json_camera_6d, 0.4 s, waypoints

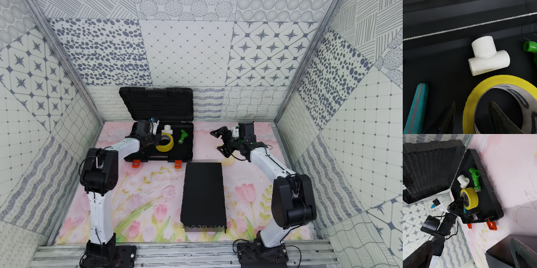R 69 33 881, -70 -8 71, 38 81 46, 87. L -258 16 1060, 16 -9 98, 97 19 -14, 39. Camera 894, 2 -63 -78
{"right": {"position": [0.069, 0.033, 0.881], "rotation": [0.610, -0.588, 0.531, 0.379, 0.805, 0.457], "gripper": 0.087}, "left": {"position": [-0.258, 0.016, 1.060], "rotation": [0.176, -0.978, -0.115, 0.972, 0.191, -0.137], "gripper": 0.039}}

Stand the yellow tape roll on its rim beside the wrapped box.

{"right": {"position": [0.069, 0.033, 0.881], "rotation": [0.610, -0.588, 0.531, 0.379, 0.805, 0.457], "gripper": 0.087}, "left": {"position": [-0.255, 0.028, 1.076], "rotation": [0.183, -0.979, -0.085, 0.972, 0.193, -0.136], "gripper": 0.007}}
